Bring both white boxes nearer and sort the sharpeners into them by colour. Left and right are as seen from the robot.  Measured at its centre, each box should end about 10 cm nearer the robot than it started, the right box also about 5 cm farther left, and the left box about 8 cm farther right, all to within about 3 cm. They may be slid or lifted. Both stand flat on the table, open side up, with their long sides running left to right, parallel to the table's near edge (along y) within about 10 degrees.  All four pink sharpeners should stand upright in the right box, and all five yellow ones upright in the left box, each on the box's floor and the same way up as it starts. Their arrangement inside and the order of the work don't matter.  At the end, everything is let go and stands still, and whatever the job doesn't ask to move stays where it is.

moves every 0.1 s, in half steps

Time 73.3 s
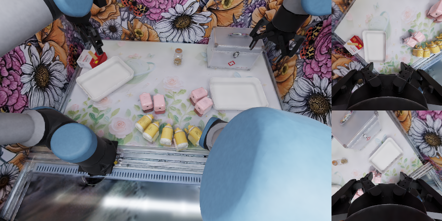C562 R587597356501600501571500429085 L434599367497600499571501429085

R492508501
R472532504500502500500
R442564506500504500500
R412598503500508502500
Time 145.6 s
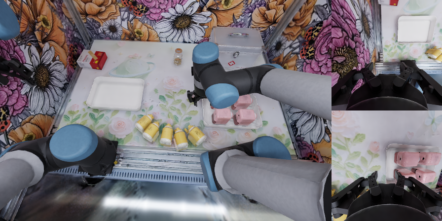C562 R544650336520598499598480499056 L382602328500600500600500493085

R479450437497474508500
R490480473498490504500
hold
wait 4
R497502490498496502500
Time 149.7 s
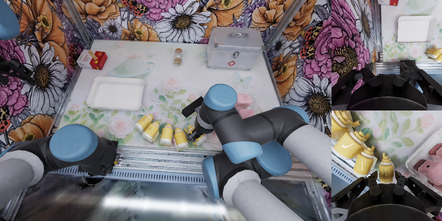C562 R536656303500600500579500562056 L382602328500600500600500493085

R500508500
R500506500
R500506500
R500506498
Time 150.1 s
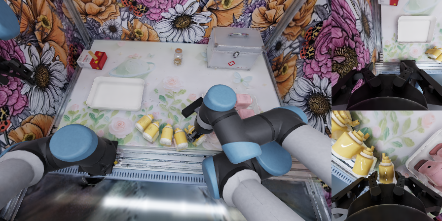C562 R536657303500600500579500562056 L382602328500600500600500493085

R500508498
R500504500
hold
hold
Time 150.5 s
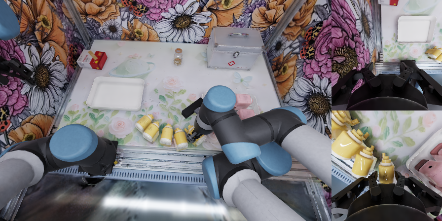C562 R536658303500600500579501562056 L382602328500600500600500493085

hold
hold
R500498500500502500460
R500496500500502500460
R500492500502500500460
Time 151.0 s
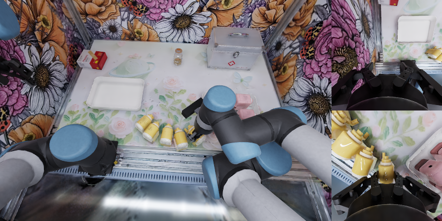C562 R536657303500600499579501561045 L382602328500600500600500493085

R500484500502500500460
R500476502502500500460
R500462500500500500460
R500434502
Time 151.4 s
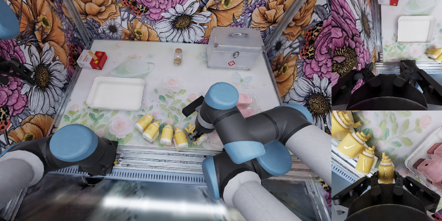C562 R536654302500600500579500561045 L382602328500600500600500493085

R498408502
R498390504
R500392502
R468402522502484500490
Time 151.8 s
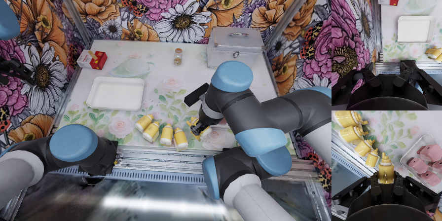C562 R536636303500600499579501561045 L382602328500600500600500493085

R433412541502468500490
R440448535500472500490
R477478516500488500490
hold
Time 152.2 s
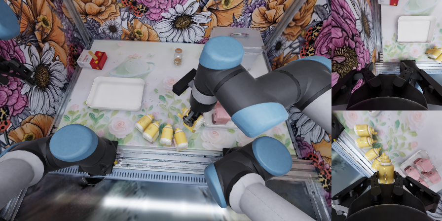C562 R527626308500600499570500572045 L382602328500600500600500493085

hold
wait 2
R496496504
R487484515
R472470532
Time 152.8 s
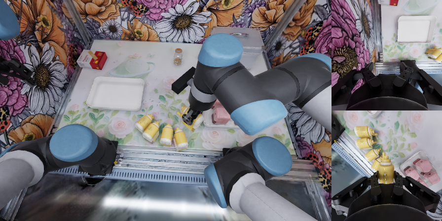C562 R526624310500600500570500572045 L382602328500600500600500493085

R456456553
R439450571500498500490
R420446588500496500490
R401448602
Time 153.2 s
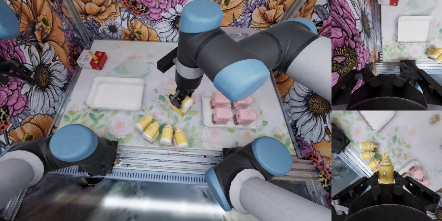C562 R517616321500600500569500573045 L382602328500600500600500493085

R382458611500496500490
R364472618
R348490620500494500490
R336508619
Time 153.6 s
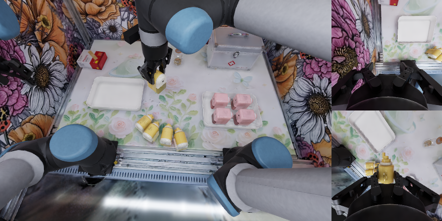C562 R489610345500600500567500574045 L382602328500600500600500493085

R328530609500494500490
R323552599
R322570587500496500490
R327584573
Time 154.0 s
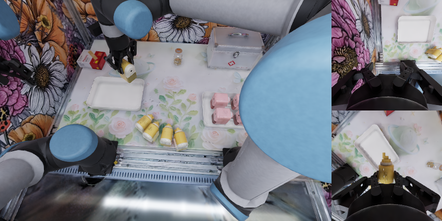C562 R457620363500600500565500576045 L382602328500600500600500493085

R338592556500496500490
R355594541
R376592529500496500490
R399582520
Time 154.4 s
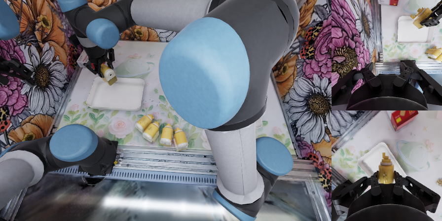C562 R432636371500600500564500577045 L382602328500600500600500493085

R427564509
R454540503
R478518500
R492506499
